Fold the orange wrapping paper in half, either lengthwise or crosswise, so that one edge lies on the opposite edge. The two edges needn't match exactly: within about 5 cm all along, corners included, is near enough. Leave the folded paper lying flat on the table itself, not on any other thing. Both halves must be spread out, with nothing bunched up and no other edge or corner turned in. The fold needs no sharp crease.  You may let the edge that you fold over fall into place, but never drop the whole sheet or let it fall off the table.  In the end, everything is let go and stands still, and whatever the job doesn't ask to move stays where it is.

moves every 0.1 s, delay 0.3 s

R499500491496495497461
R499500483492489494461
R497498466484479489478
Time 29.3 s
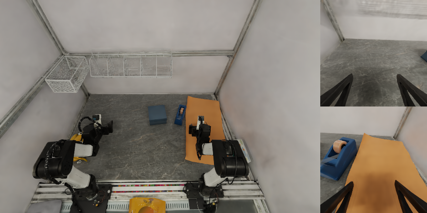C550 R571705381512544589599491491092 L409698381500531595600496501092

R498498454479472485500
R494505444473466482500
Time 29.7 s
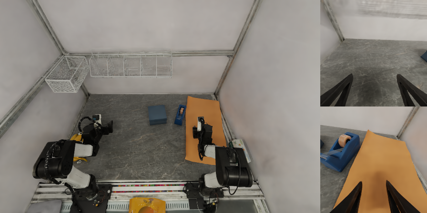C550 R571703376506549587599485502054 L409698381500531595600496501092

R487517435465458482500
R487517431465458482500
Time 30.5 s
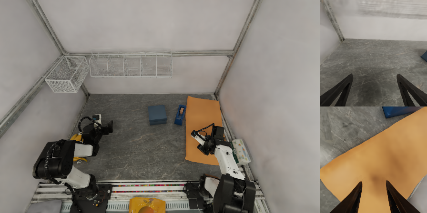C550 R570708344486590541560474576053 L409698381500531595600496501092

R502510445474472485500
R504507459481482490500
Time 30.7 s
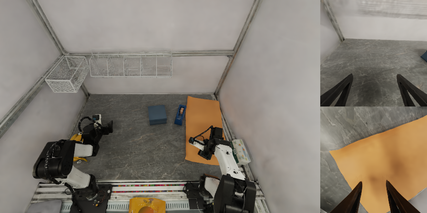C550 R569711335489596526543481588053 L409698381500531595600496501092

R503505469486490494500
R503504476489495497500
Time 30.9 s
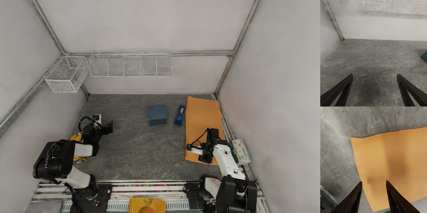C550 R568713328494599514525488596053 L409698381500531595600496501092

R502503479491497498500
R501502481491498499500
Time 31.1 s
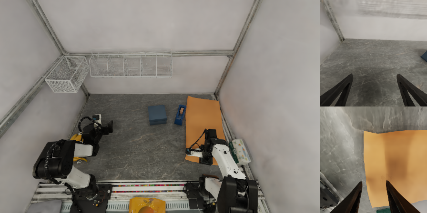C550 R569713325498600508516492598053 L409698381500531595600496501092

R500502481491498499500
R499502483492499500500
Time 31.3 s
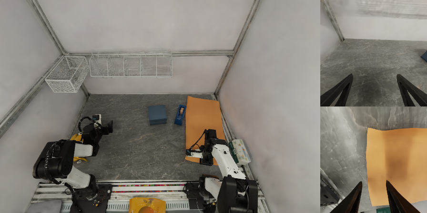C550 R569714324499600507515493599053 L409698381500531595600496501092

R499502487494499500500
R499501492496499500500
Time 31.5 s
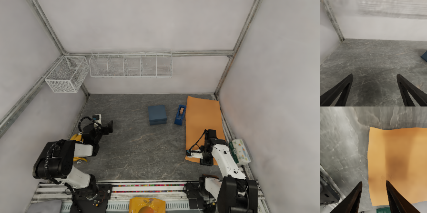C550 R569714323500600505514495599053 L409698381500531595600496501092

R499501496
R500500500
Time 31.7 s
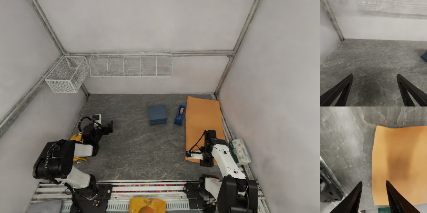C550 R569714321500600502513498599053 L409698381500531595600496501092

hold
hold
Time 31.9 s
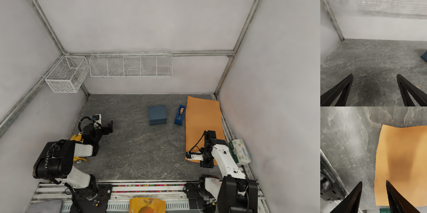C550 R569714319500600499513501599053 L409698381500531595600496501092

hold
hold
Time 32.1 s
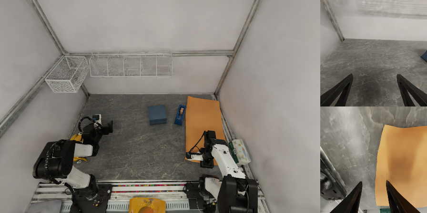C550 R569714319500600498512502599053 L409698381500531595600496501092

R500502503
R500504505502501500500
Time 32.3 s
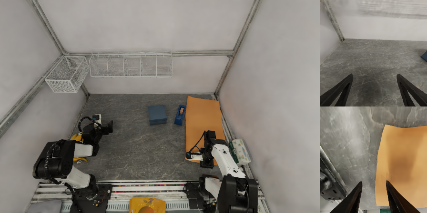C550 R569714319500600498512502599053 L409698381500531595600496501092

R500505506
R501507507
R501508507
R500507507
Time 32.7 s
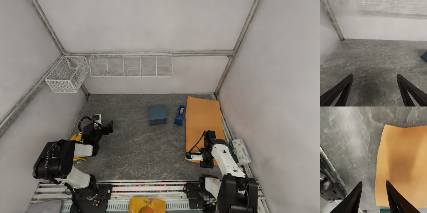C550 R569715319500600498512502599053 L409698381500531595600496501092

R500507506
R500508505
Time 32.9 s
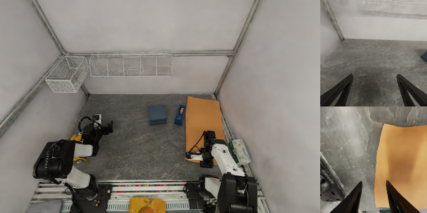C550 R569716320500600498512502599053 L409698381500531595600496501092

R500510504
R500510504
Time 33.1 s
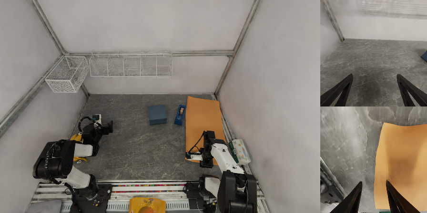C550 R569717320500600498512502599053 L409698381500531595600496501092

R500510505
R500510505
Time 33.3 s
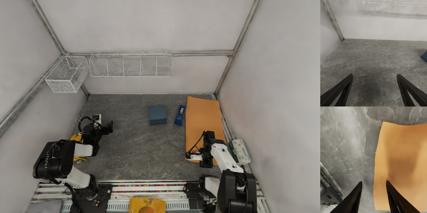C550 R569718320500600498512502599053 L409698381500531595600496501092

R500500500500500500500
R500500500
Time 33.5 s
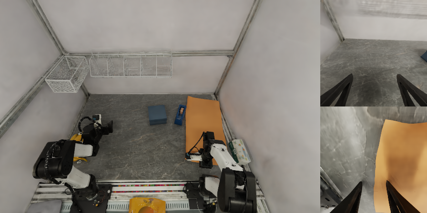C550 R569719320500600498512502599053 L409698381500531595600496501092

R500499501
R500498501
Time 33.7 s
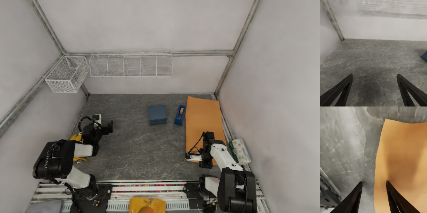C550 R569719320500600498512502599053 L409698381500531595600496501092

R500498501
R500497501
R500497501
R500497501500500500460
R500497501500500500460
R500498499500500500465
R500498500500500500486
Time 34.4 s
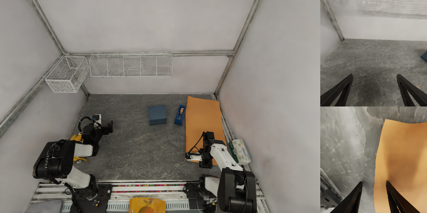C550 R569719320500600498512502599044 L409698381500531595600496501092

R500498502501500500492
R500498502501500500492
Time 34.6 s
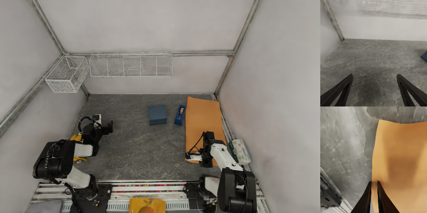C550 R569719320500600498512502599011 L409698381500531595600496501092

R500498503502500500492
R500498503
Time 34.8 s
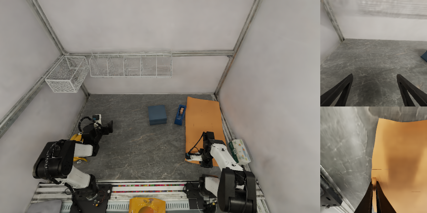C550 R569719320501600497512503599008 L409698381500531595600496501092

R500498503
R500499503
R500499503
